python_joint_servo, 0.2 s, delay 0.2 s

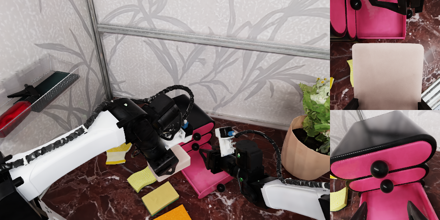R joints 35 105 52 32 -12 9, 399 10 139, 64 68 -36, 66 -72 -22, 52. L joints -33 81 81 -70 4 10, 249 127 226, 25 -25 -94, -69 -72 0, 59. Camera -110 29 760, 72 20 -66, 27 -96 0
right.servo_j([0.605, 1.834, 0.910, 0.551, -0.208, 0.154])
right.gripper.move(0.052)
left.servo_j([-0.576, 1.407, 1.412, -1.220, 0.068, 0.166])
left.gripper.move(0.059)

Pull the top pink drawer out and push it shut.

right.servo_j([0.620, 1.850, 0.957, 0.572, -0.202, 0.149])
left.gripper.move(0.054)
